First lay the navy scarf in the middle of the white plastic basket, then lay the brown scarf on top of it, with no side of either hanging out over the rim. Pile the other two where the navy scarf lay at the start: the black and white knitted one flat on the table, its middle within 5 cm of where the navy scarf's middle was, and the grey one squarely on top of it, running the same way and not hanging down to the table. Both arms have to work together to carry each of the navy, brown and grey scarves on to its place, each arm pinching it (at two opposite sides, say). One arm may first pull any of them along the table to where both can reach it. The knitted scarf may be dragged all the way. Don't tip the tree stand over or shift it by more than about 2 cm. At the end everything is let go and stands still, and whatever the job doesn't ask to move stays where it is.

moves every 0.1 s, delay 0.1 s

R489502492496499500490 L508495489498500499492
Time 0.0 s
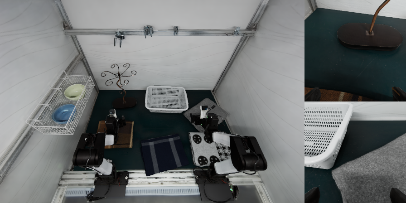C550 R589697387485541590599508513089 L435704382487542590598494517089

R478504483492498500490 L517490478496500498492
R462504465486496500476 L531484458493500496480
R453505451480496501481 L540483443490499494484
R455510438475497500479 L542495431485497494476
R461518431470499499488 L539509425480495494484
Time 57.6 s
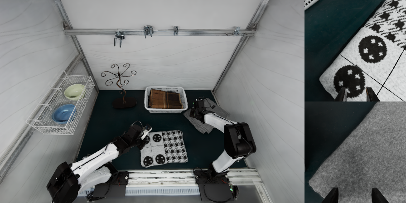C550 R590703393519576562596499472043 L493697337546575547570502428023

L501491496
L503489498501502497500
L504487500502502496500
L505486501502502496500
L505487501502502496500
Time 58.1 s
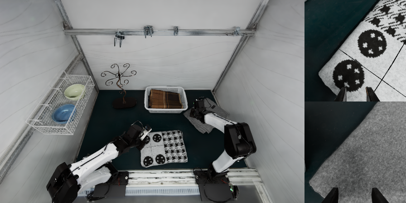C550 R590703393519576563596500472043 L492697336545577545569501428023

L504491501502501497500
L502497500
hold
hold
hold
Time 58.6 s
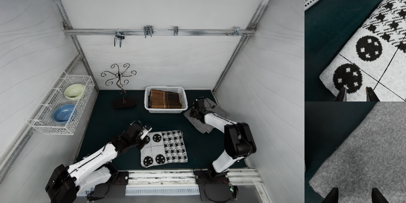C550 R590703393519576563596500472043 L493694336548575545569500427023

R499513502
R499525503500499500500
R499534502
R498539502
R497535501
R497526502
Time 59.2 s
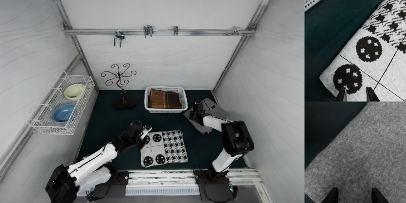C550 R591711392519576562596499472043 L493694336548575546569500427023

R497518502 L499502500
R497517502 L499502499
R497516501498499500460 L499502499
R497516501497499500460 L499502499
R497520497495498499478 L499502500
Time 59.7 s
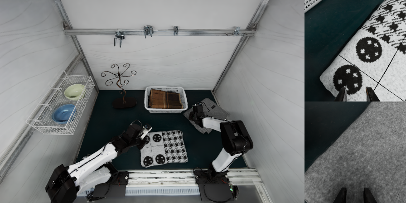C550 R591712393519572566596501471016 L493694337548575546569500427023

R496520495494498500492 L499502499
R497517495495498500492 L499502499
R497515495495499500492 L499502500
R497514495495499500492
R498514495495499500492
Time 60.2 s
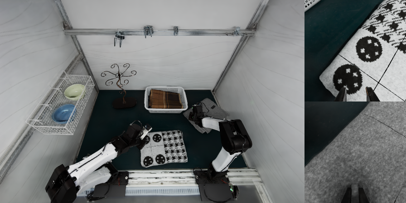C550 R591713393520573566596500471009 L493695336548575546569500427023

R498514495495499500492
R498514495495499500492
R497514495495499500492
R498514495495499500492
R498514495495499501492
R498514495495499501492
R498502493495500501492
R498490491495502501492
R495489483495505501492
R492488475496508501492
R491490467497512501492
R493493463498515500492
R497496460498518499492
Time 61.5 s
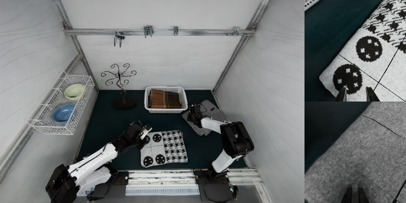C550 R586711388521575563595500468009 L493695336548575546569500427023

R500496460499520499492
R503496459500521499492
R505495459500522498492
R506495459501522498492
R507495459501523497492
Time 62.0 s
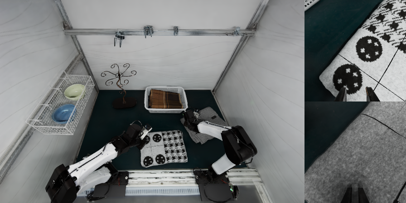C550 R580711375529577557589501454009 L493695336548575546569500427023

R508497458501523497492
R509497458501522497492
R511498462501521497492
R512498465501519497492
R514499470500516496492
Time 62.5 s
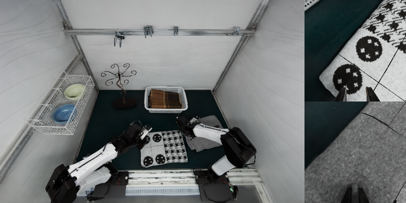C550 R577712363539576552578502437009 L493695336548575546569500427023

R514499474499513496492
R514498480498509496515
R514498485498507495515
R514497488497505495512
R513496489497503495500
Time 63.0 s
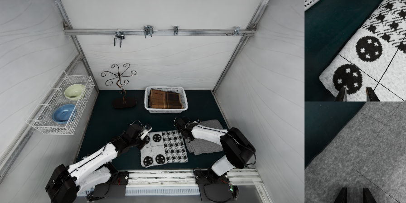C550 R577712358544576548571504430022 L493695336548575546569500427023

R512494491498502495500
R511492492498502495500
R511484493498502495500
R510475493498502495500
R510463494499502495500
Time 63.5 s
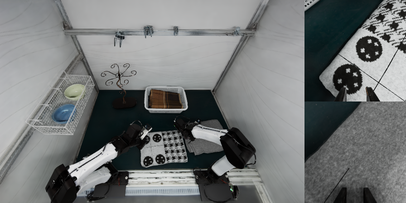C550 R578712357545576547570502429022 L493695336548575546569500427023

R509453495500502496500
R508454496500501496500 L515500500500500500505
R508459496500501496500 L530501501501500500505
R515470496498495496500 L555498504502500498511
R521476496496488496500 L574488510504498495509
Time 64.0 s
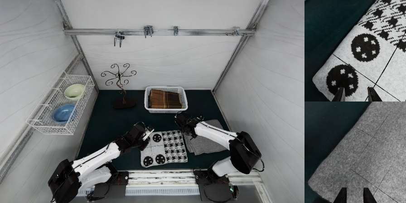C550 R578700356545576546570501429022 L498698335546578542567501425029

R531477499493477496510 L586479516507495492513
R538481500490468495510 L589476518507494491509
R539487503488461495512 L588478517507493491505
R534492506488455496507 L586481516506493492500
R530497508488452496509 L585486513505493493500
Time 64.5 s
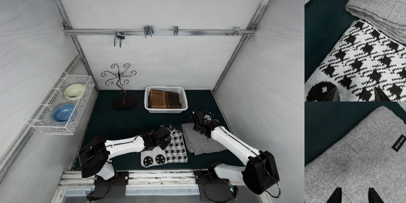C550 R593694355535581547585494448036 L531697337549576543565501424043

R527500508488449497506 L584490511505494494500
R524502509489447497500 L582497510504495494500
R523503509490447498500 L581504509504495495500
R523504510491446499500 L568510507503495497500
R524501512492447500500 L557514505503496498500
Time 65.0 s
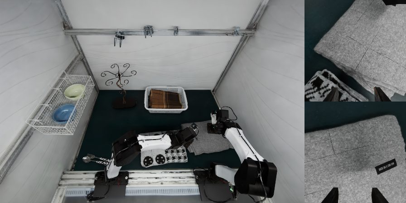C550 R610698355512590541599489495043 L567697341553570548566500425043

R525500511493447500500 L537514503502496499500
R524501508493448500500 L524512503501497500500
R525503504492448500500 L512506502501497500500
R526504501491450501500 L506501501
R523502498492455501500 L503499500
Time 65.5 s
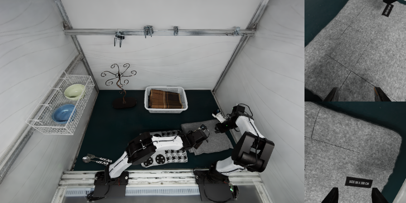C550 R625702360491596528587494549043 L580702342553569549568501426043

R519501495492460502500 L503499499
R510498493494469502500 L503499499
R505496492495477503500 L503500499
R499495491496485503500 L501502499
R498495492497491503500 L500503500
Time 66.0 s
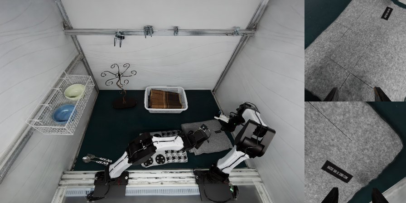C550 R633704361483597516561498579043 L581701342553568551569501427043

R497495493497495503500 L499503500
R497495494498498502500
R498495495498499502500
R498495495498499502500
R499495496
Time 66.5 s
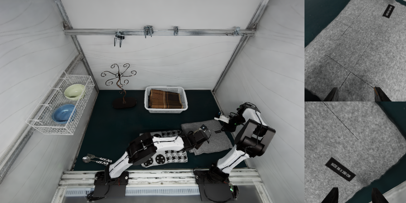C550 R633704360481597513557499582043 L580702342552568551569501428043

R499497497
R499499498
hold
hold
hold
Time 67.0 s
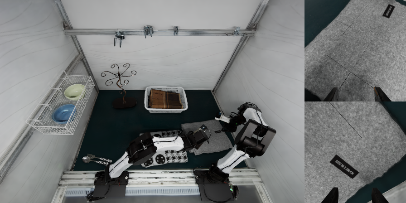C550 R632703359480597511556502583043 L580702342552568551569501428043

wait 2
R494502511503498505500 L497502504500497500500
R488504521506494509500 L494504508500494500500
R486505523507493511500 L493505509500493500500
R486505520507493510500 L492506510500493500500
R488510513506495506500 L493516507500495501500
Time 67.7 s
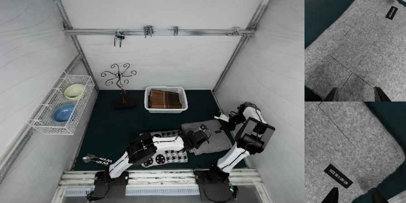C550 R631705363472595514553503585043 L580702343551568553572501430043

R492517509504497503500 L495525505500496501500
R495525506503498501500 L495534502
R496533502 L494540500
R499532500 L493535499
R502527500 L493526499
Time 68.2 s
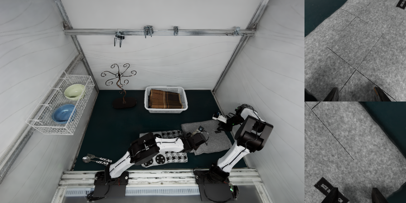C550 R629712365467593516551503586043 L579711343548569554574501432043

R502517501 L494516500
R501514501 L494515500
R501513501501499499460 L493514500499500502460
R501513501501499499460 L493514500498500502460
R502514499499499498478 L491517498498500504478
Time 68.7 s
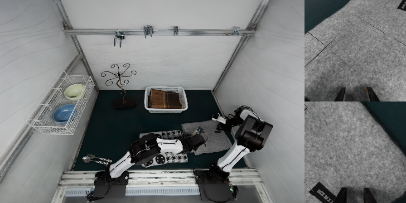C550 R629713366466592518550502586023 L579712344551565557575500433023

R502513498499500497492 L491517496497501505492
R502510499499500497492 L491516496497501505492
R502509499499500498492 L491516497497501505492
R503508498 L492515496497501505492
R503508498 L492514496498501506492
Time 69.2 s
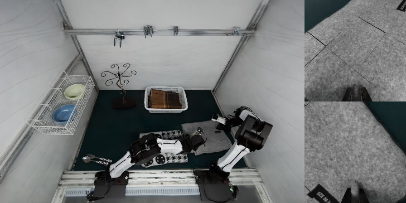C550 R629715366465592518549501587009 L580712344552564557575499433009

R502508499 L493512496498500505492
R502508499 L493511497498500505492
R502508499 L493511498498500505492
R503508499 L492511498498500505492
R503508498 L493511498498500505492
R502508499 L493511498498500505492
R499498499499501495492 L499500499498500506492
R495488498499501493492 L505489501498500508492
R494483497499501489492 L508484501498500509492
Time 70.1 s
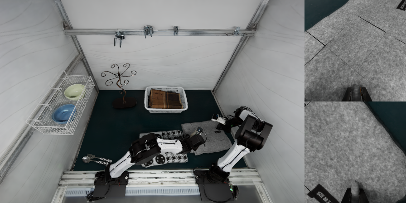C550 R629715366466592518549501587009 L580713344551566556574500433009

R491478497500502487492 L509480502499499508492
R489472496501503487492 L511473502500500505492
R489466496502503487492 L513465503501500504492
R487458496502503488492 L512453502501500502492
R486453494501503489492 L511442502502500500492
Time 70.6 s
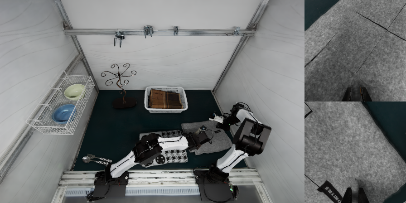C550 R626709366482596519547492588009 L580710344539576552574508433009

R481445491501504492492 L504431501503500498492
R479437491501504493492 L497426499504501497492
R478431491502504495492 L491423498504501496492
R478430490502504495492 L487414498505501494492
R483441491503505496492 L490409499506501490492
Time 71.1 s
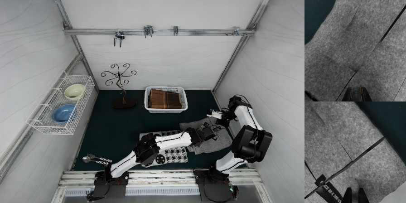C550 R618692364490598518545489588009 L577700343530582549572514432009

R487451492503505497492 L495407501507502487492
R494466494503505498492 L501419503507501486492
R498475497504505498492 L506434504507501486492
R500480498505504497492 L509445505506501487492
R500481500505503497492 L509448505506501487492
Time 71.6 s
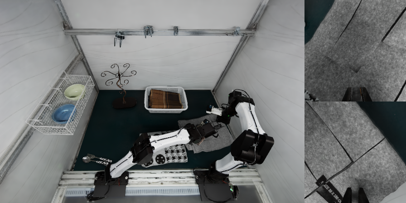C550 R614682362491598516548490587009 L572689342529582548572515432009

R501481501506502497492 L510448506507501486492
R502481502506502497492 L512448506507501485492
R502483502506502497492 L511450506506500486492
R501487502505501498492 L510457505505500488492
R500495502 L507473504504500492492
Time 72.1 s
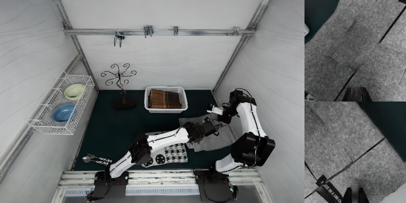C550 R614678362494598520549486586009 L574681342535579550572512431009

L503492503502500497492
R500503501 L501505502
R499503500 L500509502
R499503500 L500509501
R499503500 L499508501
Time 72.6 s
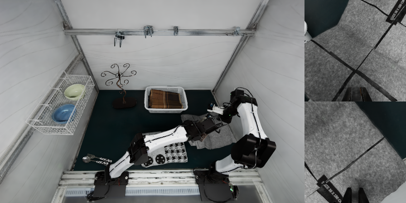C550 R614676362495597522550484585009 L575674343541575552572509431009

R500503499 L500507501
R500503499 L500507500
R500503499 L500505500
R500503499 L500505500
R500503499 L500505501
R500503499 L500505500
R500503499 L500505500
R500503499 L500505500
R500502499 L500505500
R499502499 L500505500
R499502500 L500505500
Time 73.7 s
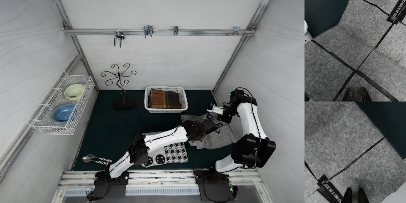C550 R614677362495598521549484586009 L575675343540575552572509431009

L500504500
L500502500
hold
hold
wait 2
R480500495 L480500495500500501492
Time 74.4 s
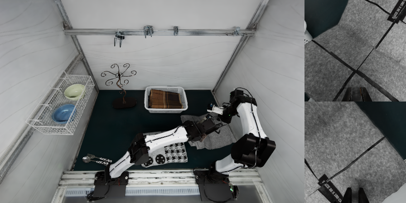C550 R614677362494598521549485586009 L575676343539576552572510431009

R461500490500501499492 L460501490500500503492
R442498484 L439495485500501504492
R436490482504504497492 L436471485501502498492
R438488483505508496492 L437459486503502494492
R439490483505510496492 L436463486503502495492
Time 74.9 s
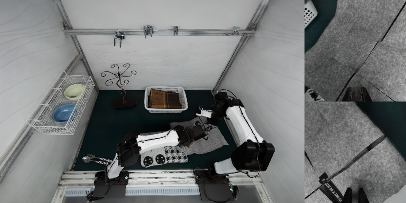C550 R593679357493598517542487590009 L555684337529582550570518430009

R440494483503512496492 L434475487501502498492
R441495483503513496492 L432484487501502501492
R442495483503514497492 L431487487500502502492
R442494485503514497492 L429488485500502502492
R445497488503514497492 L431492485500502502492
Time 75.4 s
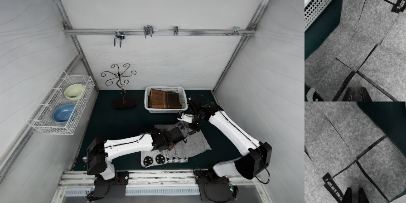C550 R564679348497598519542484590009 L527679330528582550568520429009

R448500489503513497492 L434497485499502503492
R462511492503512497492 L448511488
R473520495503511498492 L460523490
R487528500504509501492 L473533493499501498492
R496536502503508503492 L483535497500501494492
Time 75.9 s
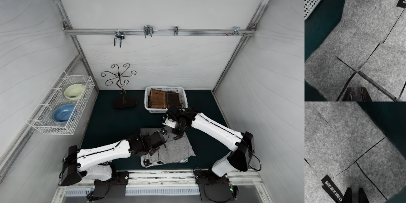C550 R543684343500598519546483587009 L504685325523584549565524428009

R503535504503506506492 L491528500501500487492
R504528505503504511492 L496522502503500483492
R506520507503503516492 L499516504503499479492
R506514507503502518492 L499513505503499478492
R504510507503501518492 L498511505503498479492
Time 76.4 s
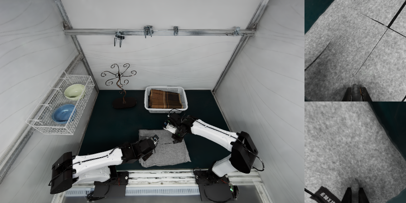C550 R545701342492598517552489585009 L497700323533581548566517427009

R503510506503501517492 L499510505503498480492
R503509506502501514492 L500508504502498484492
R502508505502501511492 L500508504501498487492
R502506504501501506515 L500504503500498491515
R502503505502501502515 L501501503500498494515
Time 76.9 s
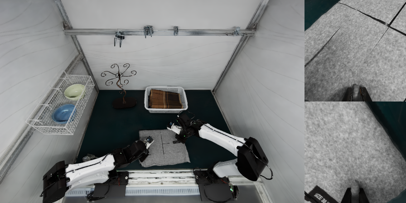C550 R547705342474595517554499584010 L496704324548571551568506427010

R502501505502501500512 L501499502499498496513
R502502501 L500500499498500497500
R502500501 L500498499498500498500
R502498501 L500498498
R502498501 L500498498
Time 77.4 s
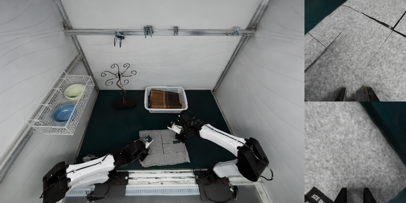C550 R547705343472594519554499584022 L496704325549570552570505428023

R502499501 L500498498
R502499501 L500498498
R502499501 L500498498
R502499501 L500498498
R502498501 L500498498
R501498501 L501499498
hold
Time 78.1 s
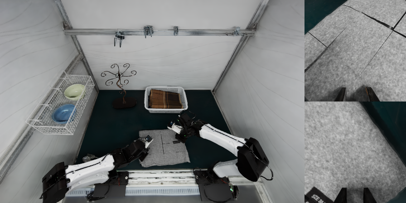C550 R547705343472594519554499584022 L496704325549570552570504429023

hold
R501498501
R501498501
R501498501
R500498501
R500498501
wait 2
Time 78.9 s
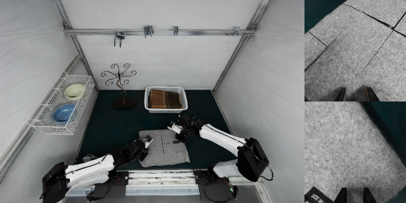C550 R547704343473594519554499584022 L496704325549570552570504429023

hold
hold
hold
R499491501 L500491500
R500483500 L500482500
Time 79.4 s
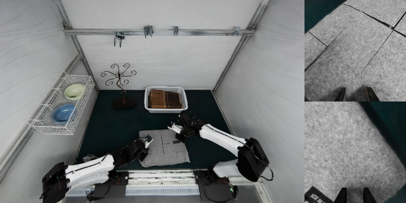C550 R547704343473594519555498584022 L496703325549570552570504429023

R499471500 L500470500
R499463499 L500461501
R499461498 L499462501
R500465496 L497467500
R513476496496500500527 L483478500500499502527
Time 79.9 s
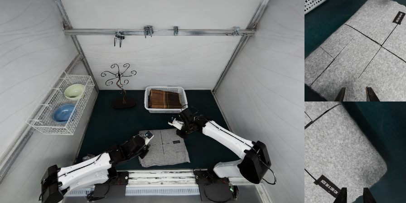C550 R547691345473594522555496583022 L497690325551569552570502429023

R525483498496500500527 L470484502500499502527
R545483502496499500536 L450483506500500502536
R555477504497497502523 L439478508500501502523
R551475504498495503512 L443477504500505502512
R542477501498493503500 L455481497500510503500
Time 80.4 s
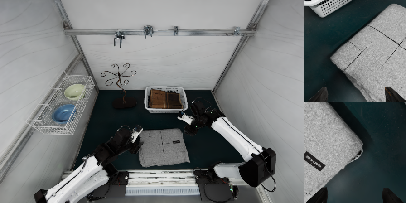C550 R561684348477595522560496580070 L483681329547568556576501435071

R525485497497491503500 L476491490498514503500
R514491495497491504500 L488496488498515502500
R503497495497492504500 L501499489499514501500
R496501496497494504500 L505500492500511500500
R492501497498495505500 L505499495501508500500
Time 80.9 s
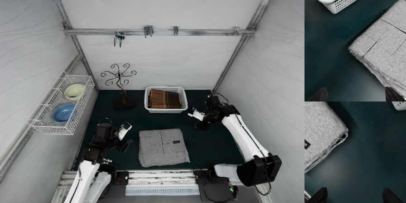C550 R576676350477595522558495581070 L467676330547570554574502433071

R492501499498497505500 L504498498502505499500
R492501500498497505500 L502498500502503499500
R493501500498498504500 L502497501502502500500
R494501501498499504500 L501498501
R496501501 L501498502
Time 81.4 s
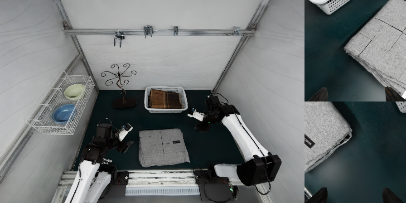C550 R575676349474595520555497583070 L468676328549570552571502430071

R498500500 L501498502
L501498501
L501498502
L500498502
L500498502
